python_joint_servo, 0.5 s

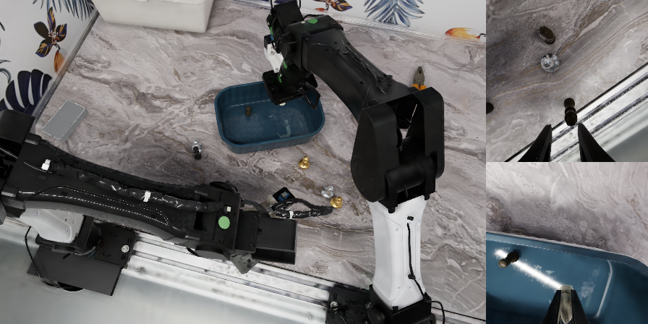R joints 35 130 113 -59 0 0, 411 -22 68, 18 12 -98, 57 -82 0, 10. L joints -84 97 66 -50 -11 -46, 70 -23 78, 19 -13 -97, -59 -80 -1, 28. Camera -49 -50 722, 39 11 -92, 25 -97 -1
right.servo_j([0.609, 2.274, 1.965, -1.027, 0.004, -0.005])
right.gripper.move(0.010)
left.servo_j([-1.473, 1.692, 1.159, -0.877, -0.187, -0.807])
left.gripper.move(0.028)

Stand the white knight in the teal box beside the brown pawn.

right.servo_j([0.609, 2.280, 1.965, -1.021, 0.000, -0.007])
right.gripper.move(0.000)
left.servo_j([-1.476, 1.681, 1.162, -0.881, -0.182, -0.788])
left.gripper.move(0.029)
